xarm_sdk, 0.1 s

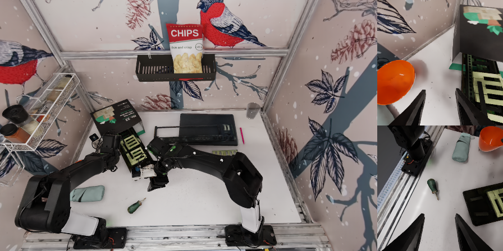R 183 114 134, -22 59 -78, 95 33 -2, 53. L 350 360 104, 54 55 -64, 70 -71 -1, 50. Camera -131 -52 874, 65 -1 -76, -2 -100 0
right.set_servo_cartesian([182.7, 114.2, 134.2, -178.7, -39.1, 108.2])
right.set_gripper_position(505)
left.set_servo_cartesian([349.7, 360.1, 103.7, -179.0, -50.1, 44.0])
left.set_gripper_position(480)

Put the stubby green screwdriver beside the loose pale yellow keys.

right.set_servo_cartesian([151.8, 142.3, 126.4, -177.6, -40.3, 116.4])
right.set_gripper_position(508)
left.set_servo_cartesian([370.6, 359.3, 100.1, -181.0, -51.9, 41.2])
left.set_gripper_position(481)
